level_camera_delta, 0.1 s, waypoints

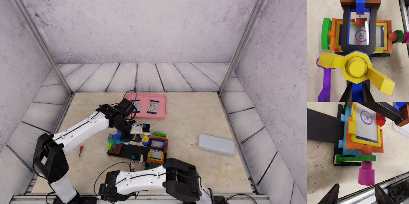R -32 783 239, 43 73 53, 89 -43 -14, 51. L -81 728 395, 49 87 -6, -13 0 -99, 12. Camera 892, 0 75 66, 100 0 0

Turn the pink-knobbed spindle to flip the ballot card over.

R513492499500500492501 L500500496501504502498
